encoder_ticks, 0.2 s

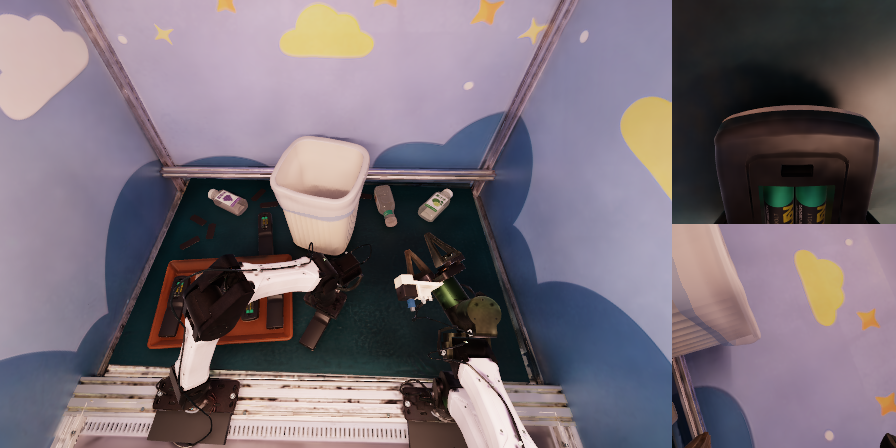R joints 1 39 12 45 -29 -66, 271 -223 303, 83 49 25, -7 -36 93, 78. L joints -53 119 82 -49 -2 -27, 239 -6 17, 6 -2 -100, -44 -90 -1, 49. Camera -123 -55 895, 61 3 -79, 4 -100 -1
2060,2493,2188,2560,1720,1298,78,1449,3401,2977,1488,2027,1736,49

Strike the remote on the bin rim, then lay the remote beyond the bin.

2070,2510,2260,2496,1656,1192,78,1414,3272,2910,1538,1980,1696,6
